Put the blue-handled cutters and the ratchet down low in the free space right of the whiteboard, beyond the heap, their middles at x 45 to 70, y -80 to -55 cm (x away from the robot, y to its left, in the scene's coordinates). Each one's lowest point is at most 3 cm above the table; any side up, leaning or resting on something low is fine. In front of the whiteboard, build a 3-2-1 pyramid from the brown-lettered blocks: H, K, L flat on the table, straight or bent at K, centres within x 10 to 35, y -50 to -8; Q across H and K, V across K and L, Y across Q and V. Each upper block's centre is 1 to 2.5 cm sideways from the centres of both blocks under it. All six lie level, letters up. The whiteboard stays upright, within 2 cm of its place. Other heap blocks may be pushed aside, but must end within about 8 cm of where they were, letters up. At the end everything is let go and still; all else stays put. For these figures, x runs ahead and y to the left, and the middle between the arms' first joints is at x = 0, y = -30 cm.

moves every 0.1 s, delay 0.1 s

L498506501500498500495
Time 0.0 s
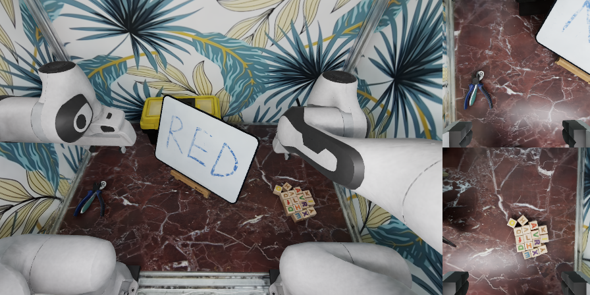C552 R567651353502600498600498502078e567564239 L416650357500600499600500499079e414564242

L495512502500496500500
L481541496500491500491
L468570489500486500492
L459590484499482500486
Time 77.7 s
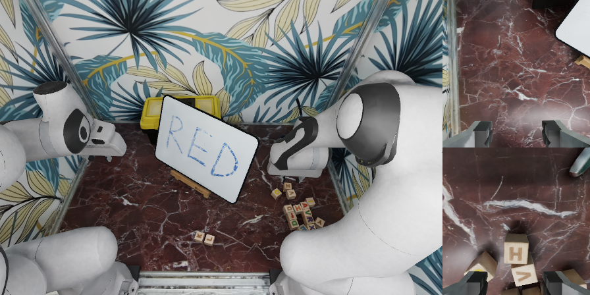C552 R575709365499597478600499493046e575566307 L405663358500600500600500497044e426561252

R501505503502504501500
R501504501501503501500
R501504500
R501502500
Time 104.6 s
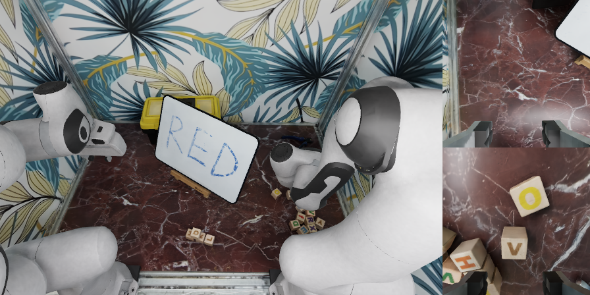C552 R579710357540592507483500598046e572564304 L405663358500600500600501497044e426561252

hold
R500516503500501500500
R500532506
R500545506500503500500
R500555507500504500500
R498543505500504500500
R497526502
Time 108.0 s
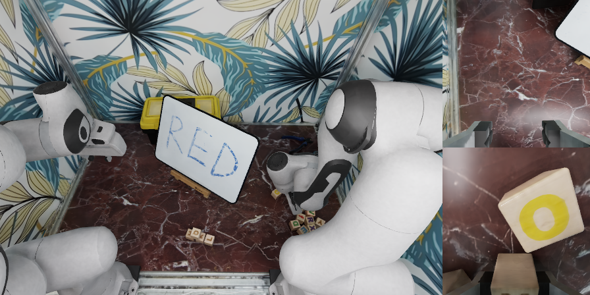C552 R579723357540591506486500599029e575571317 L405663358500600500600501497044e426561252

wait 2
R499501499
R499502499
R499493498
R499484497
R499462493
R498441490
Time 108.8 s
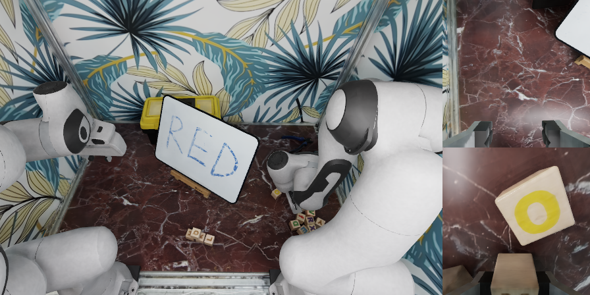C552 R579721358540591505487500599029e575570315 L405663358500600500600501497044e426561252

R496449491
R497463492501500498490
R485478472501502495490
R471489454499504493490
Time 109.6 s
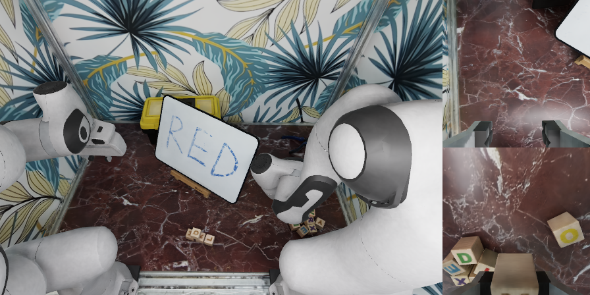C552 R563707337550587500494503600029e563560291 L405663358500600500600501497044e426561252

R450495432504509487490
R445496437504509487490
R436497446504510491490
R428499452503511496490
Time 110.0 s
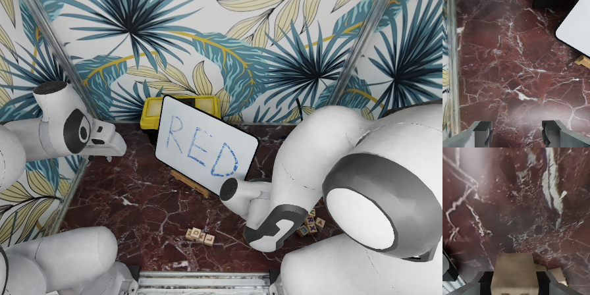C552 R550706319559580497502502600029e556559284 L405663358500600500600501497044e426561252

R418501466502512504490
R411503476501513510490
R405503490500514513490
R401503500500515514490
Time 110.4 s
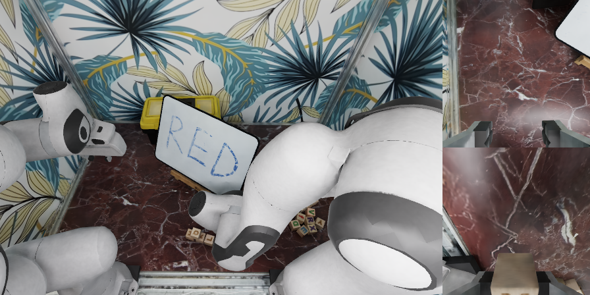C552 R527705309556583496511497599029e551560281 L405663358500600500600501497044e426561252

R405503504499514513490
R411504504498514513490
R429519503497511509490
R444534502497509506490
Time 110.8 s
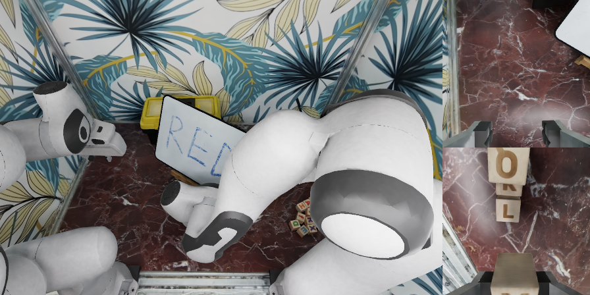C552 R502703311544590493522497598029e546562289 L405663358500600500600501497044e426561252

R461543502497506504490
R472548503497505502490
R485535503497504501490
R494520503498503501490
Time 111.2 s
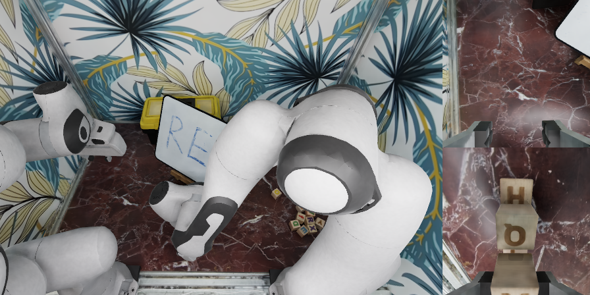C552 R493711312540591491526499597029e541567301 L405663358500600500600501497044e426561252

R495510503
R495505504
R494504504
R494504504
R494504504
R494504504
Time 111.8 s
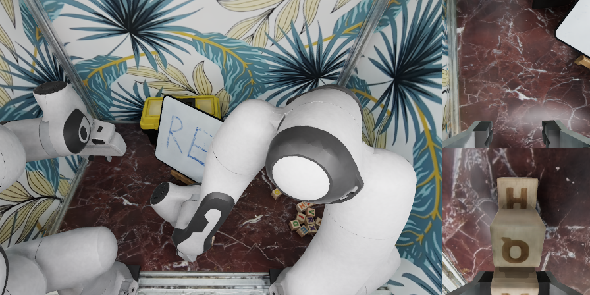C552 R493713312541590488527500596029e539570305 L405663358500600500600501497044e426561252

R495504503
R497504502
R498504501
R499504500
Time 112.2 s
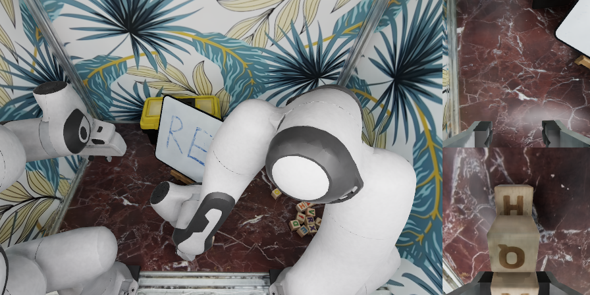C552 R492714312539591489528499596029e539570305 L405663358500600500600501497044e426561252

R499503500
R499502500
hold
hold
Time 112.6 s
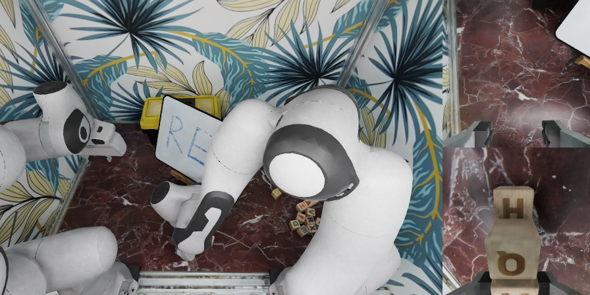C552 R492715312539591489528500596029e538571306 L405663358500600500600501497044e426561252

hold
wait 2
R501499500500500500518
R501499500500500500518
R501499500500500500518
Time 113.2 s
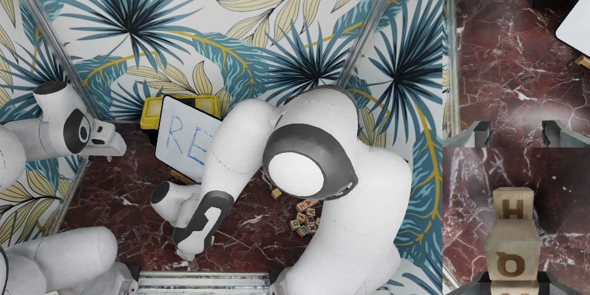C552 R491715313539591488528500596037e538571306 L405663358500600500600501497044e426561252

hold
R500499499
hold
R502487498
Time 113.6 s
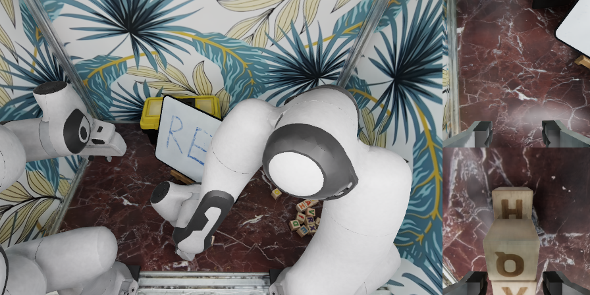C552 R491715313539591488528500596046e539570305 L405663358500600500600501497044e426561252

R503475498
R504467498
R506461498
R519470498499499495500
R532480496497500492500
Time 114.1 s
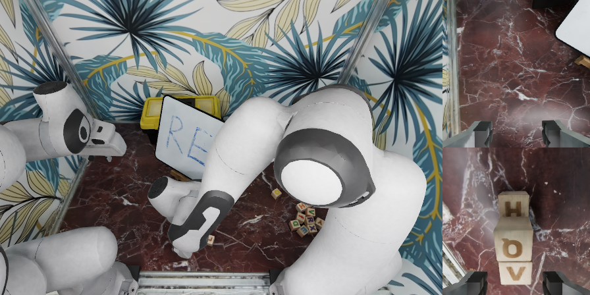C552 R490708313538592488530500595046e541568302 L405663358500600500600501497044e426561252

R561490494495501487500
R583496492493502484500
R595499491492503482500
R598499491491504481500
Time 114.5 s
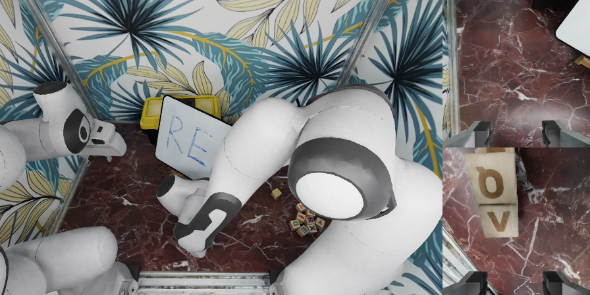C552 R505707312549586484532500595046e545565297 L405663358500600500600501497044e426561252

R597498491491504482500
R595498492492504482500
R594500491492503482500
R593502488492503481500
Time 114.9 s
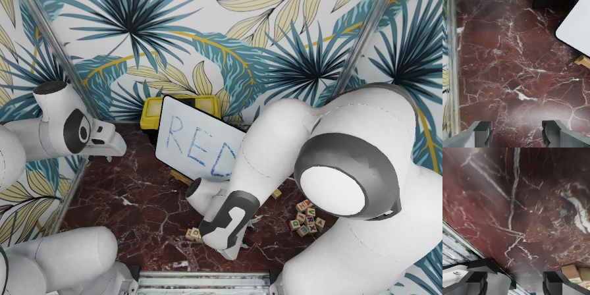C552 R533708309563573474537501593046e549564297 L405663358500600500600501497044e426561252

R593504491492504481500
R593506495492505480500
R590504501495507487500
R587503505498509493500
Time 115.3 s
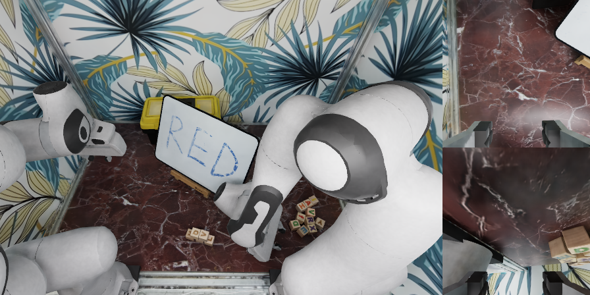C552 R561709308575558468539500592046e554564302 L405663358500600500600501497044e426561252

R586496511507512512500
R586492518513515527500
R561488512512511525500
R536484505509506517500
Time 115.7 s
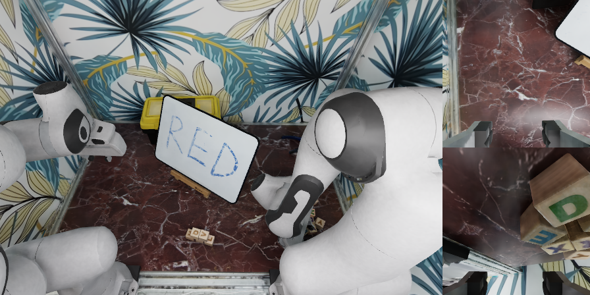C552 R587711313565566462550500586046e565563303 L405663358500600500600501497044e426561252

R510487500506501508500
R496492498503497504500
R494496496501497503500
R497497497
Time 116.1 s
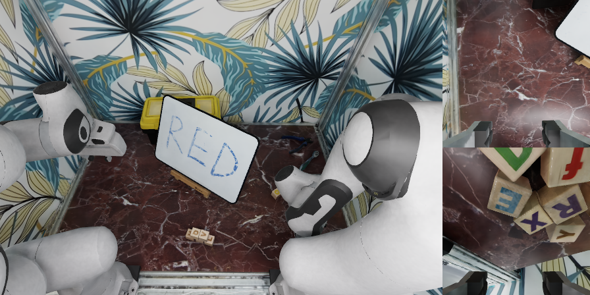C552 R593708314557574464554500584046e570560291 L405663358500600500600501497044e426561252

R499498498
R501499498
R501500496
R501501496
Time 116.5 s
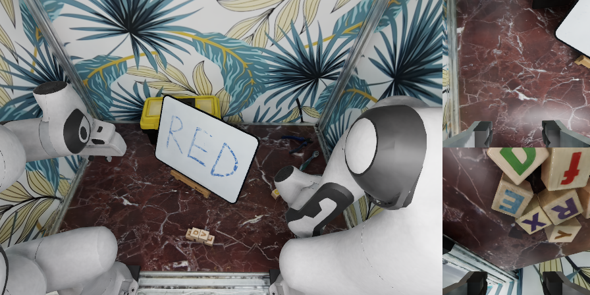C552 R593707314557575466552499585046e569559289 L405663358500600500600501497044e426561252

R500501496
R499501497
R499501498
hold
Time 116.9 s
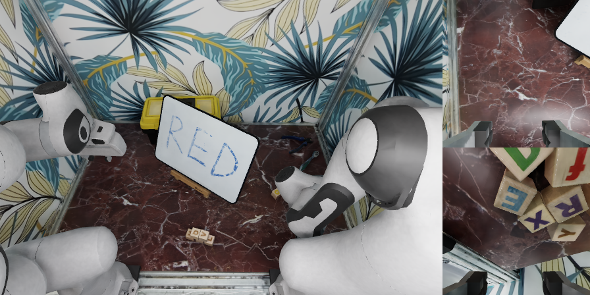C552 R593707313556575465553500585046e569559288 L405663358500600500600501497044e426561252

hold
hold
R501500502
R501500503
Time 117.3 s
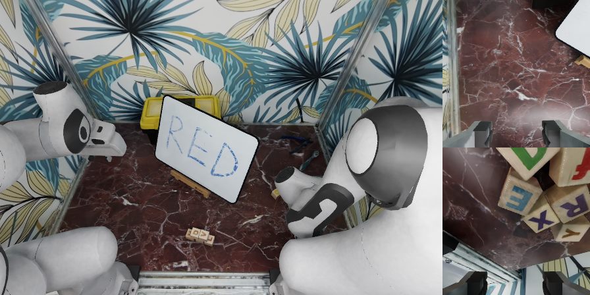C552 R593707312556575464553501585046e569559288 L405663358500600500600501497044e426561252

R501500504
R501500504
R505503509502500501500
R509506514503500503500
R517508523505500505500
R525510528506500507500
R531511530509501513500
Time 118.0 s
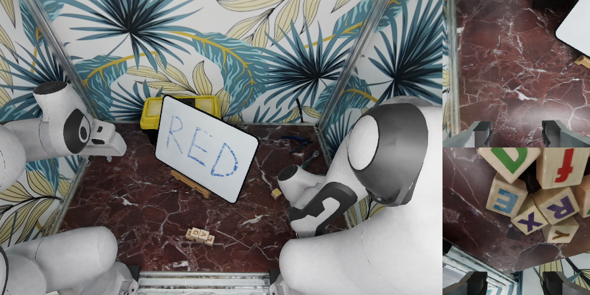C552 R595708316554577467553499585046e571559289 L405663358500600500600501497044e426561252

R535512529511501518500
R529508522510501518500
R521504514509500515500
R511503508506499509500
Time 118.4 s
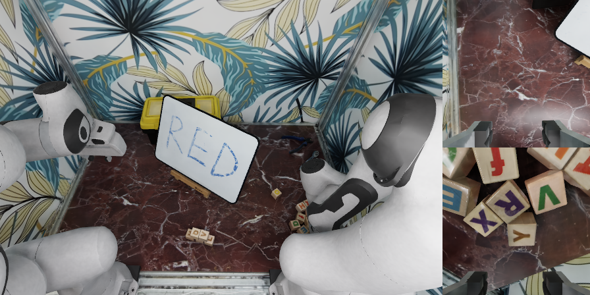C552 R603710323540588474556499583046e576560290 L405663358500600500600501497044e426561252

R504502504504498505500
R501502503502498502500
R500502502
R501502501
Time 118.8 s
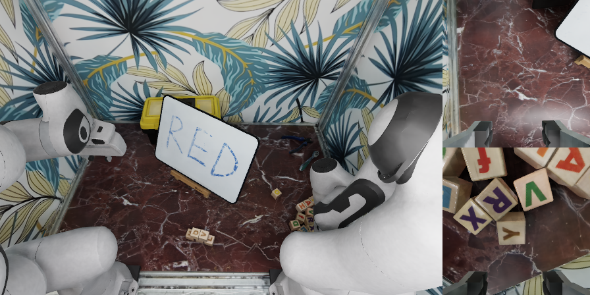C552 R605710324535591477556499583046e578560289 L405663358500600500600501497044e426561252

R501502501
R501502501
R501502500
hold
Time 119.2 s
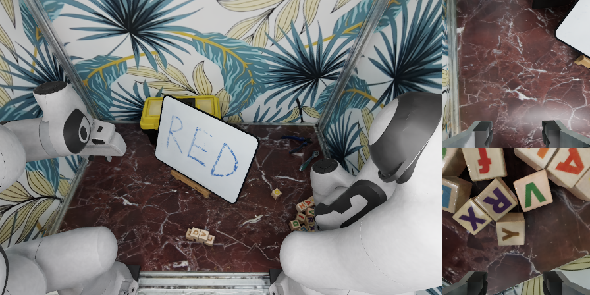C552 R605710325535591478555499584046e578560289 L405663358500600500600501497044e426561252

hold
hold
hold
hold
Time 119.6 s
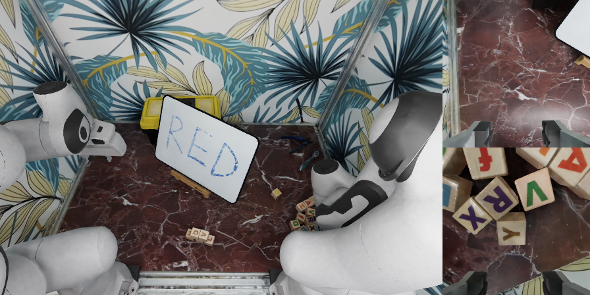C552 R605710324535591478554499584046e578560290 L405663358500600500600501497044e426561252

hold
hold
hold
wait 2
R500506501
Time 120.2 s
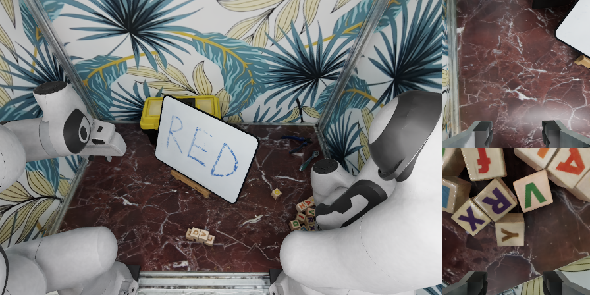C552 R605710325535591479554499584046e579560290 L405663358500600500600501497044e426561252

R500513501
R501535502
R502556503
R497546504498500502500
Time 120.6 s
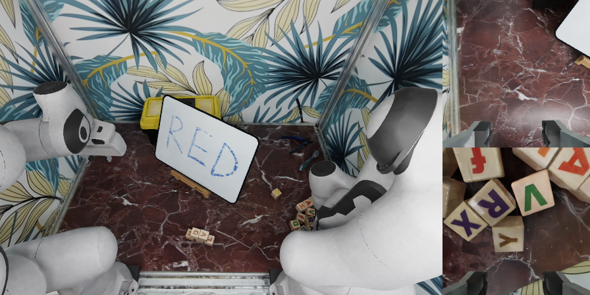C552 R605715325537591481554496584046e581563297 L405663358500600500600501497044e426561252

R492531505497500502500
R490515507
R489502508
R491497507
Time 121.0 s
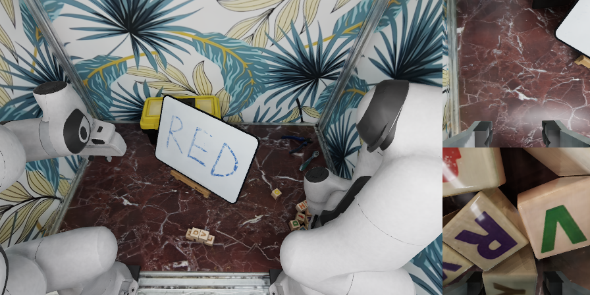C552 R603723325534591478554500584046e585568309 L405663358500600500600501497044e426561252

R495496504
R497496503
R498496502
R499496502
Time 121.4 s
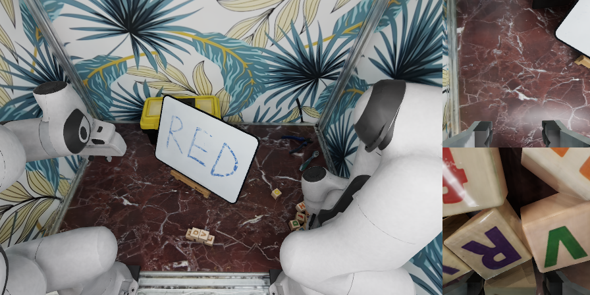C552 R602724326534591479553500585046e584569310 L405663358500600500600501497044e426561252

R499496502
R499496502
R500496501
R501496500
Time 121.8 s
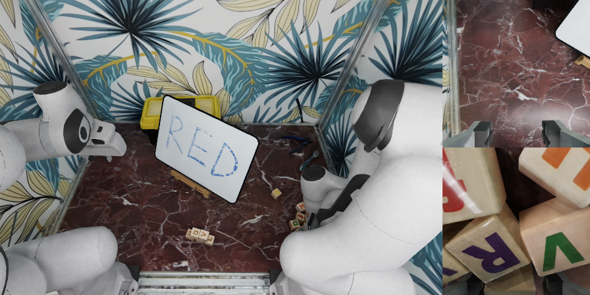C552 R601723327534591478554500584046e584569310 L405663358499600500600501497044e426561252

R502497499
R503497498
R503498497
R502499496
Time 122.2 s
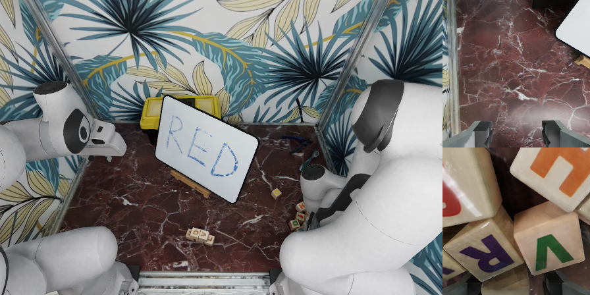C552 R601723328535591479554499584046e583568310 L405663358500600500600501497044e426561252

R501499496
R500499498
hold
hold
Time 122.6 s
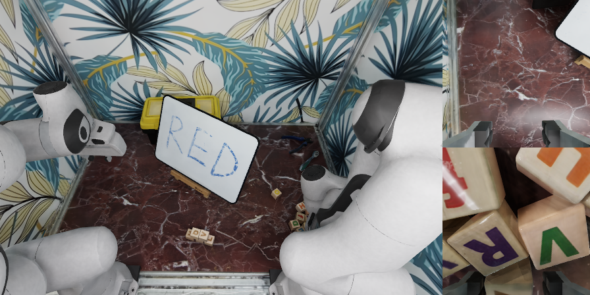C552 R601723327535591478554499584046e583568309 L405663358500600500600501497044e426561252

hold
hold
hold
R500501500500500500460
